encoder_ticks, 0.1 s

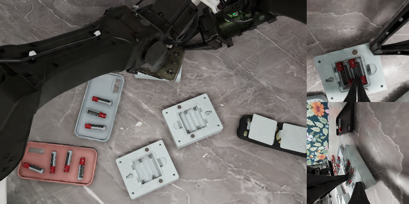R joints 18 135 95 -39 -58 3, 399 -27 37, -18 84 -51, 26 -46 -85, 0. L joints -41 117 82 -36 -6 -19, 354 22 40, 31 -12 -94, -36 -93 0, 4. Camera 11 13 723, 35 3 -94, 1 -100 -3
2255,3588,3131,1607,1383,2077,0,1585,3377,2976,1641,1978,1829,4

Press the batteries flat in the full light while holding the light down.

2256,3599,3119,1608,1418,2080,0,1588,3334,2983,1627,1975,1833,3
